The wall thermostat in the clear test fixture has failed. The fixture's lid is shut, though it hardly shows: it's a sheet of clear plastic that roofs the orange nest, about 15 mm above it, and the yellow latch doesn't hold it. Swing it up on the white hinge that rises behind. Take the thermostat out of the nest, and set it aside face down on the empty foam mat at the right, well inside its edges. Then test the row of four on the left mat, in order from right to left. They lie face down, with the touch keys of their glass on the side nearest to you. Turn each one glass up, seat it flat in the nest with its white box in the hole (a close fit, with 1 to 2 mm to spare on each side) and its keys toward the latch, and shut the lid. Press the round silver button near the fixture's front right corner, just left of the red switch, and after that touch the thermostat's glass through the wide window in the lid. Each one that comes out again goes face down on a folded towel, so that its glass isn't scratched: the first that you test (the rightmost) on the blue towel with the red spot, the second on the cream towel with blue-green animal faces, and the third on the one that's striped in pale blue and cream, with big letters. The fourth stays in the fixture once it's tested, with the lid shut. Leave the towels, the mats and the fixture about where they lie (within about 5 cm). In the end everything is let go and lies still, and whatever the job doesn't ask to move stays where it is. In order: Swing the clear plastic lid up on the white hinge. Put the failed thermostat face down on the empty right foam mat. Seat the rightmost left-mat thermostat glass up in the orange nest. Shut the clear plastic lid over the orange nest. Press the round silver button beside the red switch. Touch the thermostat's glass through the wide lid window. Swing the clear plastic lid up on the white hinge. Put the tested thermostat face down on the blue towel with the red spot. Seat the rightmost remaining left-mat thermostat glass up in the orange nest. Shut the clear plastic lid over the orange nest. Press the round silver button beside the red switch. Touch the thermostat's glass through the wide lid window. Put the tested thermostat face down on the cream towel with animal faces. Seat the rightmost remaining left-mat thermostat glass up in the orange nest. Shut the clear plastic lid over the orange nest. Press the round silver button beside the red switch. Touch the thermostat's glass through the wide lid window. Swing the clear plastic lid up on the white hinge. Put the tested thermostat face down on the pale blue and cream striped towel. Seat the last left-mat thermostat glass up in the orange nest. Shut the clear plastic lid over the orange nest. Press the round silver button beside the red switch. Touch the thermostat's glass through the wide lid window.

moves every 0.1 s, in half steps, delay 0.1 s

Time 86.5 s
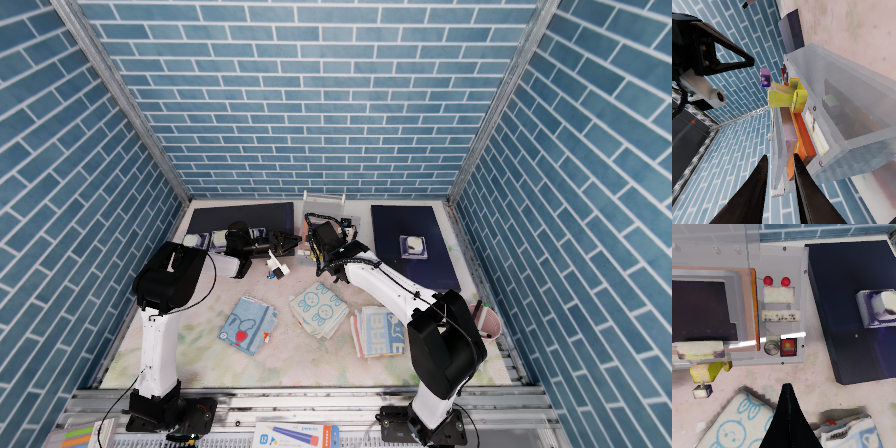C550 R511670354514578561599494485000 L474671373598504519490595528025

R501454490520498511500 L497404482474506489500
R496456494514498509500 L498380487477506486508
R493456496512498508500 L499360491478506484508
R494456494510498508500 L499364491488506484500
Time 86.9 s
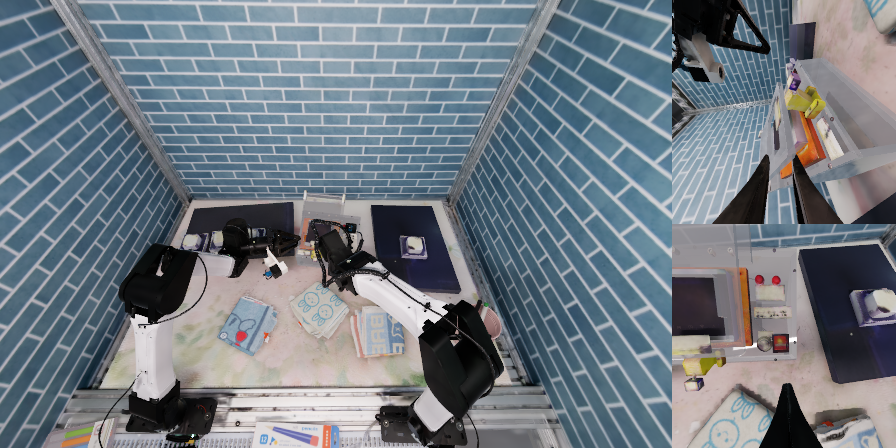C550 R512669354513575564599496484000 L473667372598509520491600501029

R494458492508498507540 L501346496489506482500
R494460492506498506540 L501334504487506481500
R494464492507498504540 L503346505497506482500
R496478492503498503540 L503356505514508483500
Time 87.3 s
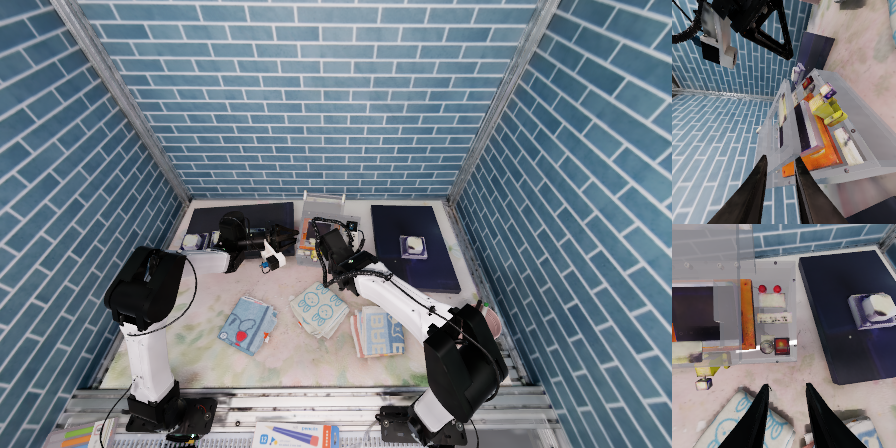C550 R512665354511573567599499484046 L473660372597510520494597478029

R496494494500498500540 L502372501524508485500
R499502496498500499528 L503356509514508482500
R501504498496500499512 L501358509516508482500
L503332516509506480500
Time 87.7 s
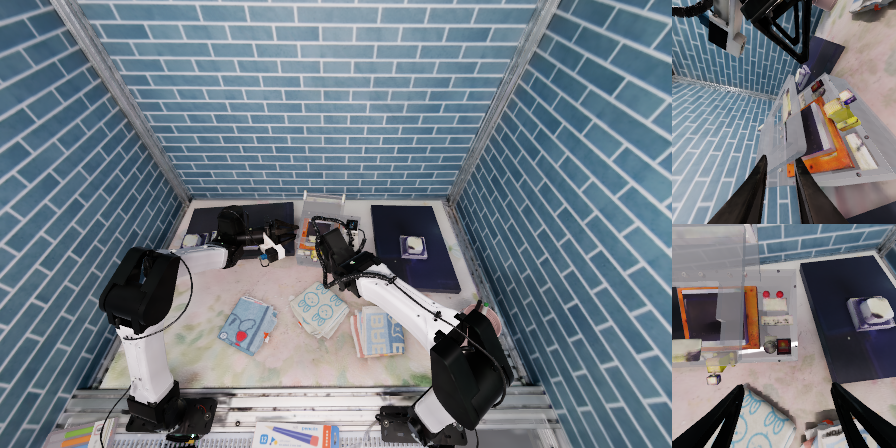C550 R511664353511573568599499485093 L474656374597510520496595469029

L501344509516508482500
L501352503524508485500
R497498503 L499362497530508485500
R496498505 L501346509518506483500
